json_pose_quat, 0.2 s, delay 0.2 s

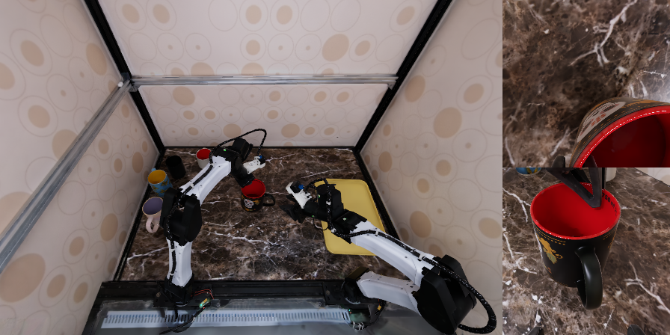R 281 -75 181, 53 71 -46, 80 -60 -2, 51. L 404 68 148, 22 -35 -91, -85 -53 0, 8. Camera -123 69 885, 63 -1 -77, -1 -100 1
{"right": {"position": [0.281, -0.075, 0.181], "rotation": [0.237, -0.767, -0.377, -0.462], "gripper": 0.051}, "left": {"position": [0.404, 0.068, 0.148], "rotation": [0.103, 0.854, -0.474, 0.186], "gripper": 0.008}}

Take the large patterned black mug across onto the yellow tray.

{"right": {"position": [0.281, -0.069, 0.193], "rotation": [0.245, -0.757, -0.384, -0.468], "gripper": 0.050}, "left": {"position": [0.407, 0.059, 0.173], "rotation": [0.127, 0.840, -0.482, 0.215], "gripper": 0.000}}
